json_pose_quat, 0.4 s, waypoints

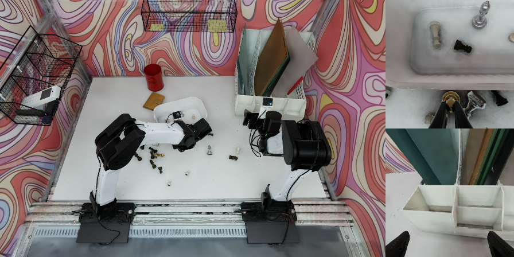R 413 -306 96, 94 6 -32, 2 -99 -11, 90. L 320 38 39, 59 24 -78, 34 -94 -3, 12. Camera -196 -28 879, 56 1 -83, 0 -100 -1
{"right": {"position": [0.413, -0.306, 0.096], "rotation": [0.053, -0.813, 0.022, -0.579], "gripper": 0.090}, "left": {"position": [0.320, 0.038, 0.039], "rotation": [0.071, -0.929, -0.157, -0.327], "gripper": 0.012}}

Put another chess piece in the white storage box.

{"left": {"position": [0.314, 0.036, 0.157], "rotation": [0.069, -0.939, -0.122, -0.314], "gripper": 0.000}}
